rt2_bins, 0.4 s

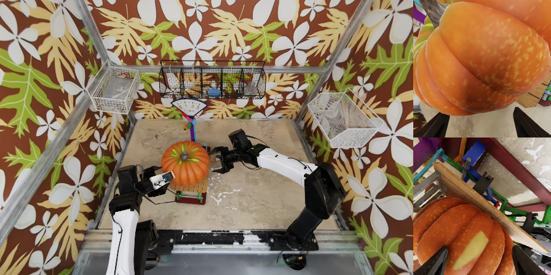R 300 39 170, 9 78 -62, -83 -29 -47, 75. L 226 258 176, 68 -44 -59, -73 -40 -55, 75. Camera -118 66 881, 63 0 -78, 0 -100 0

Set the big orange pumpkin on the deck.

0 124 129 127 128 128 128 48 124 128 125 128 128 127 49
